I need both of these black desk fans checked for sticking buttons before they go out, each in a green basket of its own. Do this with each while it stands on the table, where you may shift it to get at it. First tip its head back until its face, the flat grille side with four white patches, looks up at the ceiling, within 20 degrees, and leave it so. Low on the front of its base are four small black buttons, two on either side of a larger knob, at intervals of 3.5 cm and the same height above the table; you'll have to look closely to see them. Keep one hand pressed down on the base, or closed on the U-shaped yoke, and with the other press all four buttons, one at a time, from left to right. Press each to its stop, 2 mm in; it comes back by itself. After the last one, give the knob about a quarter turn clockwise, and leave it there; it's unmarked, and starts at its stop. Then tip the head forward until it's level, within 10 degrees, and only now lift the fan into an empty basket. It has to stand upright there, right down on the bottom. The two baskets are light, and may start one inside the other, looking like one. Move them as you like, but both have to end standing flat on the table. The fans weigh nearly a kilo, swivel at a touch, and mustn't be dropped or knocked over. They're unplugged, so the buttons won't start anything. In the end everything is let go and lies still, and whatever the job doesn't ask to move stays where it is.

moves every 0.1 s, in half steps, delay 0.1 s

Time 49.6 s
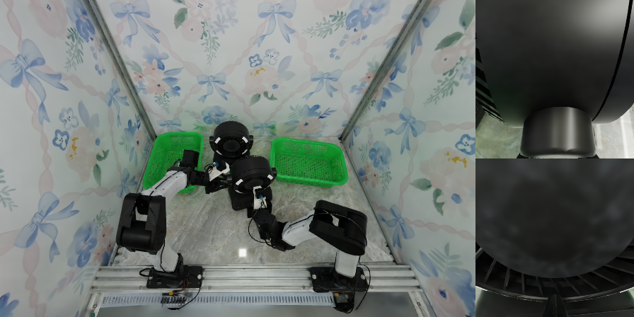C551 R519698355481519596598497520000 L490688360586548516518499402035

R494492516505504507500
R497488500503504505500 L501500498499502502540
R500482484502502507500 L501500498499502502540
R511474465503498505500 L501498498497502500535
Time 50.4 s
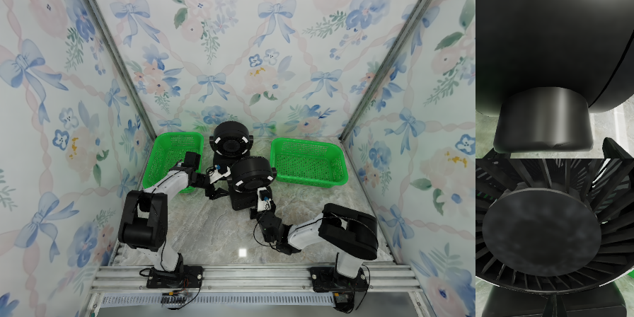C551 R522692350478514596598503522000 L488693358583554512517495402075

R544468438496464489500 L427452494509498492500
R533490444494466485500 L467482493509502489500
R521510455492470481500 L504506495507504488500
R515532466491476477500 L528520500507504488500
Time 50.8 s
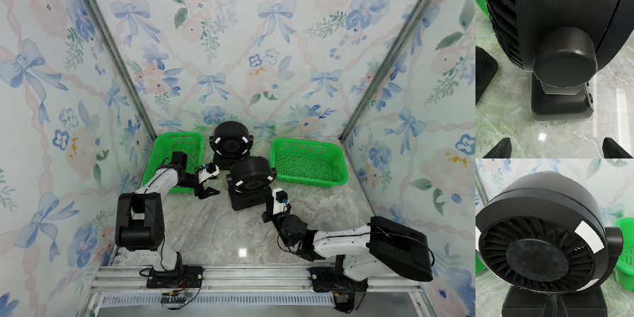C551 R529679343465508593593508535000 L478692358583554516521497402075

R511542470489480475500 L533524504506504487500
R510542475489484478500 L528514513505502488500
R509538476491488482500 L524508518505500488500
R509538479491490482500 L524502515505498488500
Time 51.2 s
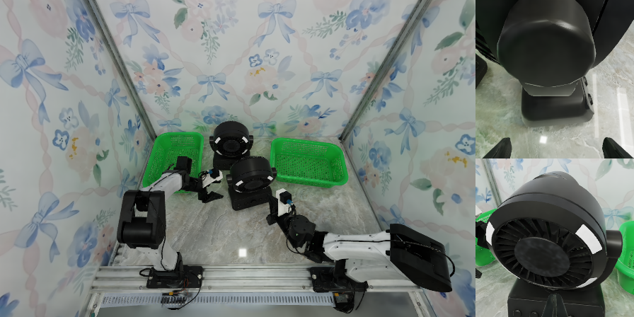C551 R531677341458510590591505541000 L482698357583553514518499402075

R511538480491490482500 L522502511502498488500
R511534480493490484500 L521502509500498490500
R512534482493490484500 L520500511500498490500
R510538482493492484500 L518502510500498490500
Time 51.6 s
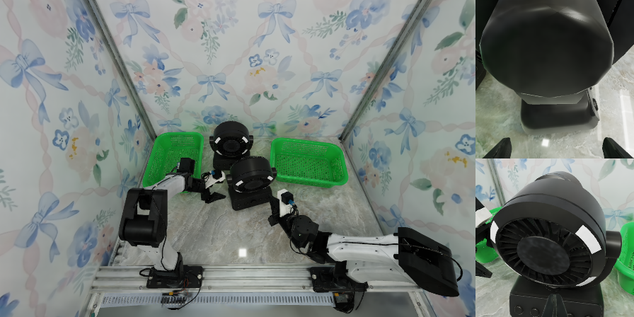C551 R532677339456510589590505544000 L484700358584552515518500402075

R510538482491492485500 L518504510499498492500
R508540484491492485500 L514500509499498492500
R507540485491494485500 L511494509499498492500
R506538487491494485500 L508492506499498492500
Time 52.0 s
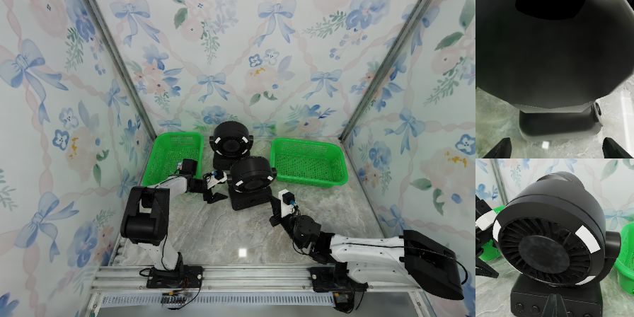C551 R532676339454511588589504545000 L486702359585551516518500402075

R506540487491496485500 L506492505498500493500
R506538487493496486500 L506494502498500493500
R505536488495496488500 L506492502498500493500
R503530490493496489500 L506490502499500494500
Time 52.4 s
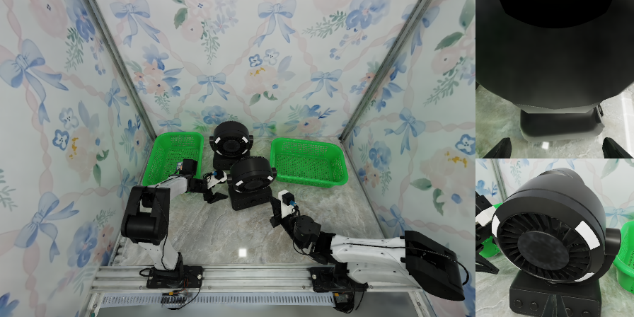C551 R533678338454513588589503546000 L486702359585551516519500402075

R501520493495496493500 L504490501
R501508496 L504492501
R500504497 L503494500
L502496501
